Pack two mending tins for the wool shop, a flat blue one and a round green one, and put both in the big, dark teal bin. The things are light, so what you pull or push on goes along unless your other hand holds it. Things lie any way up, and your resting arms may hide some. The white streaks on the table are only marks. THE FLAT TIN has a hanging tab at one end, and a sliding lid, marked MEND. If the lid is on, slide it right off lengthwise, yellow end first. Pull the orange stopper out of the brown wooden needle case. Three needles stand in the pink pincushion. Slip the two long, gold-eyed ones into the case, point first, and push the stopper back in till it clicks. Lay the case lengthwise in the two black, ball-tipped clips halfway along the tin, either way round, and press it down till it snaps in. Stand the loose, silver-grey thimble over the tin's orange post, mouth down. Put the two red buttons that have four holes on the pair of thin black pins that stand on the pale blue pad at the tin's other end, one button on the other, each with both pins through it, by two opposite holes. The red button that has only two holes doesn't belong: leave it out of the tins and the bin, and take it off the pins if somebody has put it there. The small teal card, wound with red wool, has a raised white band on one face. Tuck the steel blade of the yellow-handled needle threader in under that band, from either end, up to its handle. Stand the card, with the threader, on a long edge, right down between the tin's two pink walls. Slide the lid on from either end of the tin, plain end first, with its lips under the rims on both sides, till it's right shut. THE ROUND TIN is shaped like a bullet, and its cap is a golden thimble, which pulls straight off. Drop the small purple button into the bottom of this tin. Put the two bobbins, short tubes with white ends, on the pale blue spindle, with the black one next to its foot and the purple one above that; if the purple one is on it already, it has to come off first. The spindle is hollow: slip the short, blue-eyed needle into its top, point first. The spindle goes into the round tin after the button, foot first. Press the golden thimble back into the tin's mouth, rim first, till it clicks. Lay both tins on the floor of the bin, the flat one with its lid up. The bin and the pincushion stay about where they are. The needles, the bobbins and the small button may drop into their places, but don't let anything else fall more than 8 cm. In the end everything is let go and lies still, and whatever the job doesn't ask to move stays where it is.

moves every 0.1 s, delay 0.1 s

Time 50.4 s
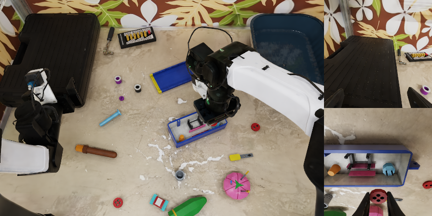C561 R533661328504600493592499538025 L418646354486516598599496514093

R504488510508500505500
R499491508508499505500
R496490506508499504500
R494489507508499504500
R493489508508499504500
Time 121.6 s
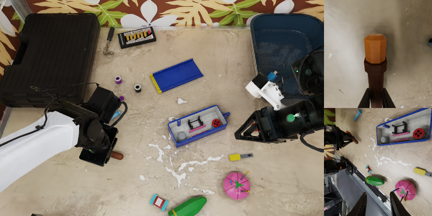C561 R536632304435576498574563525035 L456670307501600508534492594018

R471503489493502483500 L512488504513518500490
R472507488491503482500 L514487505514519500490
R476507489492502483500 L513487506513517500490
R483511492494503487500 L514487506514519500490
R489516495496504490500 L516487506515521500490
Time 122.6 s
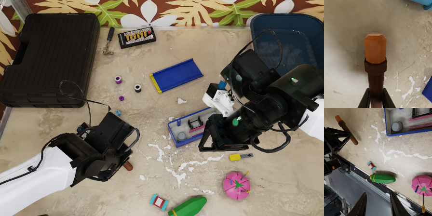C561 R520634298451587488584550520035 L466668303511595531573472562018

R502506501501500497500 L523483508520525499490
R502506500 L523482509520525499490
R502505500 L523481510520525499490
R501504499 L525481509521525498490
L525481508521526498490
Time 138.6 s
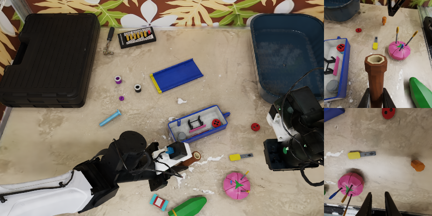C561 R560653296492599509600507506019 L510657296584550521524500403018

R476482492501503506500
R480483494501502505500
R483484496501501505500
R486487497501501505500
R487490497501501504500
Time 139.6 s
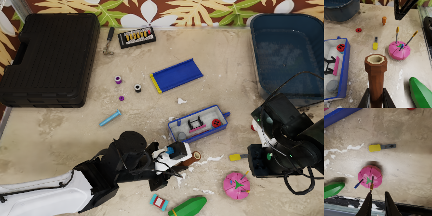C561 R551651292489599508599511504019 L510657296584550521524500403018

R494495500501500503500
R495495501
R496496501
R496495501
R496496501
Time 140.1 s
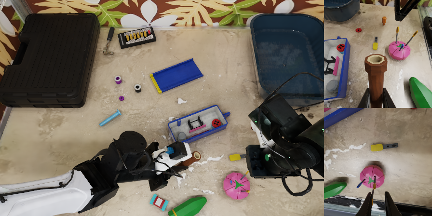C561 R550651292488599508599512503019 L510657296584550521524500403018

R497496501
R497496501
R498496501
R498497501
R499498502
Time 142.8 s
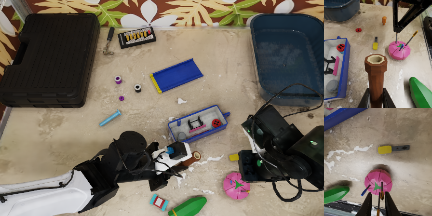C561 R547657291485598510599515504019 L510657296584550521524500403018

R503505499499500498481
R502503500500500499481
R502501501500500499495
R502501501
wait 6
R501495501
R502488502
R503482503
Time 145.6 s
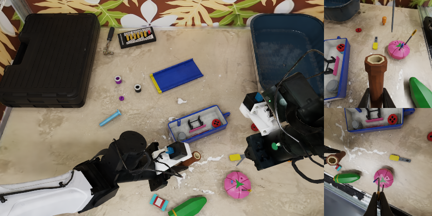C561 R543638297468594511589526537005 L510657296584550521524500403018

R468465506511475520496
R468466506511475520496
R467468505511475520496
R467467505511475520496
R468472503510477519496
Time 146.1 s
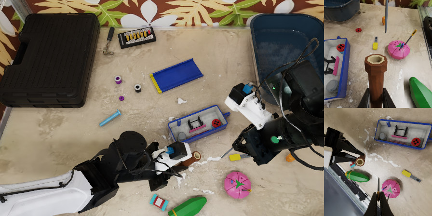C561 R534631299451587509571534562005 L510657296584550521524500403018

R471476502509481517496
R476479500507485514496
R481483498505490511496
R484487498503493509496
R485490497503495509496
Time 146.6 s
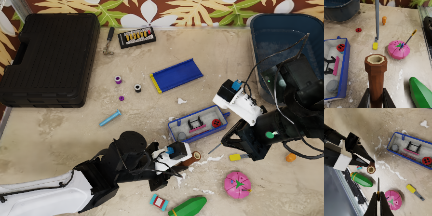C561 R529630301443582507559535573005 L510657296584550521524500403018

R486492496502496508496
R487493494501496507496
R488491495500497507496
R489491495500497507496
R490492495500498506496
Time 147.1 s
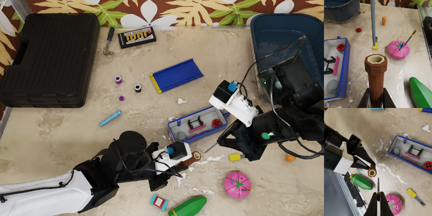C561 R527631301441581508557535574005 L510657296584550521524500403018

R491492494499498506496
R491492494499498506496
R492491495499498506496
R492491495499498506496
R492490495499498506496
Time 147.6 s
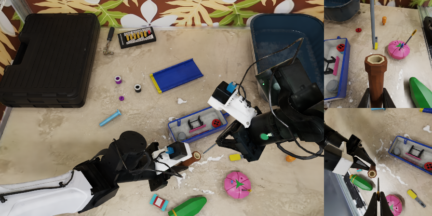C561 R527631301441581507557535575005 L510657296584550521524500403018

R492490495499498506496
R493491495499498505496
R495492496500499504496
R497493498501499503496
R499495499
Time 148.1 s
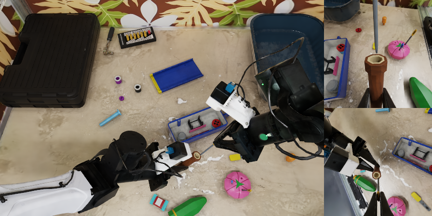C561 R525630300438578505554538575005 L510657296584550521524500403018

R500496500
R500497500
hold
hold
hold
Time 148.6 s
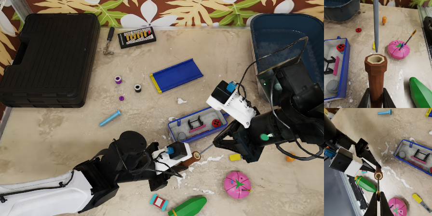C561 R524629300436577506553538576005 L510657296584550521524500403018

R500501500
R500502500
R499502500
R500504501
R500505500
R501506500
R501507500
R501506500
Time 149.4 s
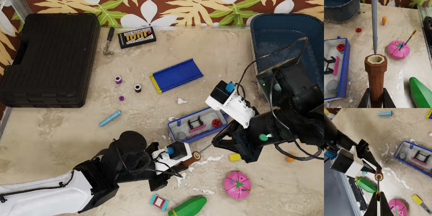C561 R524629300436577506553538576005 L510657296584550521524500403018

R500506500
R500506500
R500507499
R501507500
R501507500
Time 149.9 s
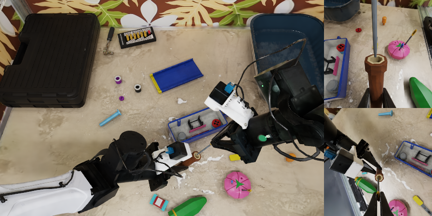C561 R523630300436576506552538576005 L510657296584550521524500403018

R501507500
R500508500
R500508500
R499509500
R499509501
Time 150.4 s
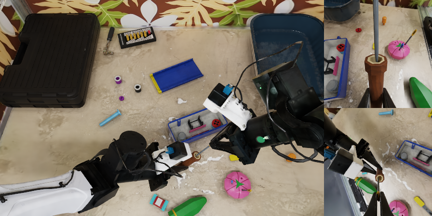C561 R523631299436576505552538576005 L510657296584550521524500403018

R500510501
R500509502
R500508502
R501507502
R501506502
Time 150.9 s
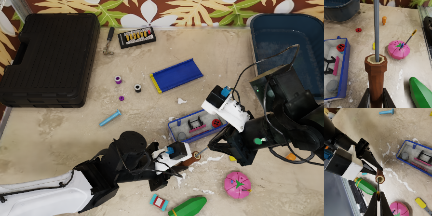C561 R522632299436576505552539576005 L510657296584550521524500403018

R501506502
R501506502
R502506501
R502505501
R502504501
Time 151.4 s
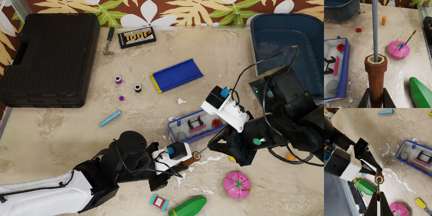C561 R522633299436577506553538576005 L510657296584550521524500403018

R501502501
hold
hold
R497506499
R494511499
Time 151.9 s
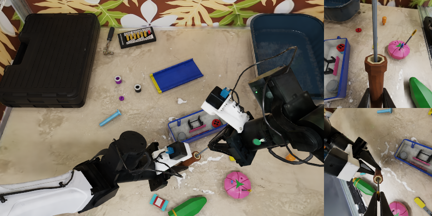C561 R522634299437577506553538576005 L510657296584550521524500403018

R491516498
R490517499
R489516500
R490516501
R493510502
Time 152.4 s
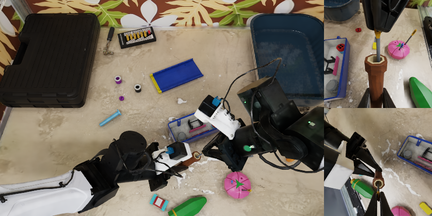C561 R519641298437578505553538576005 L510657296584551521524500403018

R496504503
R498500502
R498499501
R499499501501500500514
R499500500500500500509
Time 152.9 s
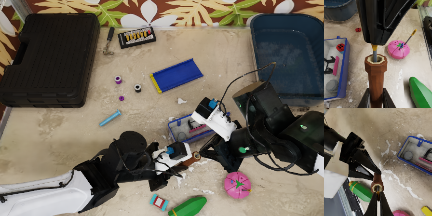C561 R518642298437578506553538576006 L510657296584551521524500403018

R500500500500500500506
hold
hold
hold
hold
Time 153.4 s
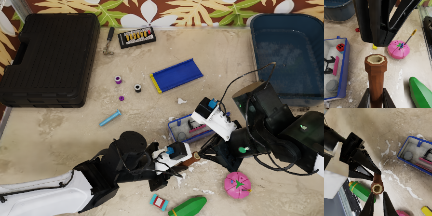C561 R519642298438578506554538575013 L510657296584551521524500403018

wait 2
R505491502
R510482503
R520481497502502497500
R527480491505503495500
R533491479508504491505
R538502473510506487505
R534512475507506486500
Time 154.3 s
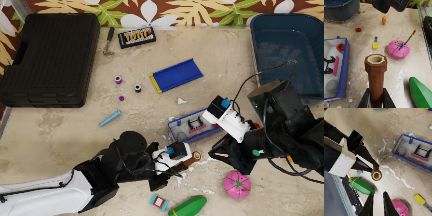C561 R526637295442580515558529576017 L510657296584551521524500403018

R534517476507508484500
R536518479508510483500
R533516482507510484500
R533513485507510486500
R531512489507511487500
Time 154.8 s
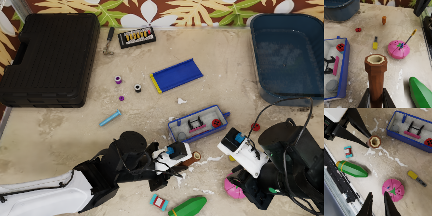C561 R536642284457586526566511575017 L510657296584551521524500403018

R530513488506510487500
R527510490505509489500
R523508494504509491500
R520509497503508493500
R516509498503506494500
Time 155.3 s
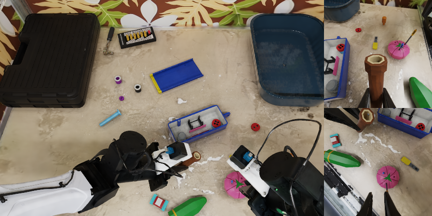C561 R543646279468589533571499570017 L510657296584550521524500403018

R514509499503505495500
R512508499502504496500
R512507499502504496500
R511507499502504496500
R509505499502503497500
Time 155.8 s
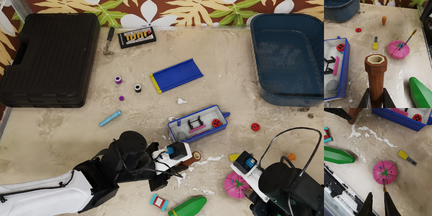C561 R545649278472589535572496569017 L510657296584550521524500403018

R508503500502503498500
R507501501502502498500
R507500501
R506500501
R506500501
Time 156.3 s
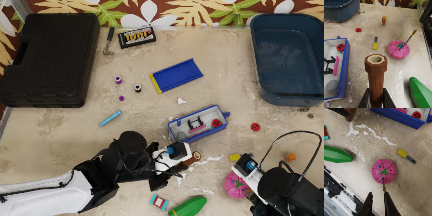C561 R546650278473589536573494568017 L510657296584550521524500403018

R505500500
R504501500
R502501500
hold
hold
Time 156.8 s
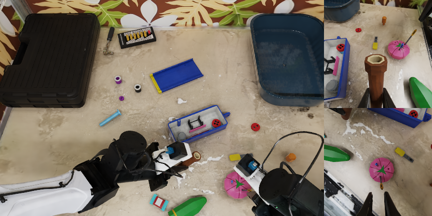C561 R547650278475589537574493567017 L510657296584550521524500403018

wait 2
R501506503500501501500
R502511505500501502500
R502511505
R497508506501499504500
R493505505501497505500
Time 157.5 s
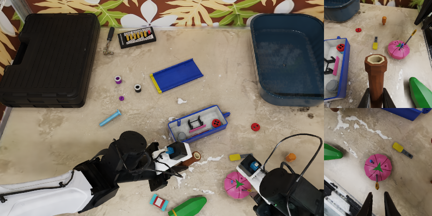C561 R550654279478590538576492565017 L510657296584550521524500403018

R492506505501497505500
R492503504500497504500
R491502504501497504500
R491503504501497504500
R492506503500497503500
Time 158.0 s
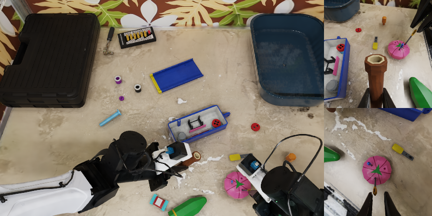C561 R549657280476589538576493565017 L510657296584550521524500403018

R492504503500498503500
R492500503500498503500
R492498502500498503500
R493498502500498503500
R494498501500498503500
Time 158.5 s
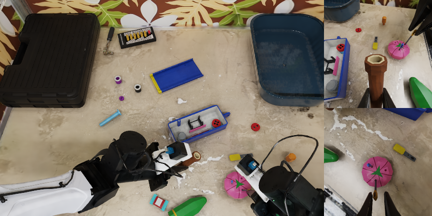C561 R549658280475589538575493565017 L510657296584550521524500403018

R494498501500498503500
R495498501
R497499501500498501482
R498500501500499501482
R499500500500499500495
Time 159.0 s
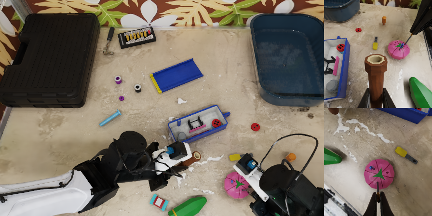C561 R548658281473589537574495567005 L510657296584550521524500403018

hold
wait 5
R500494499
R501488497
R502482496
R502476495
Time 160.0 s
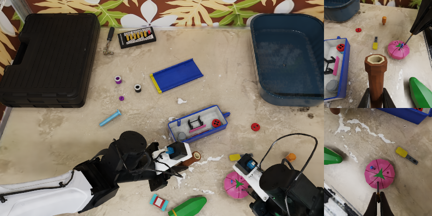C561 R547657280472589537574495568005 L510657296584550521524500403018

R503474495
R504474494
R506475494
R507475494
R506473498500499500496
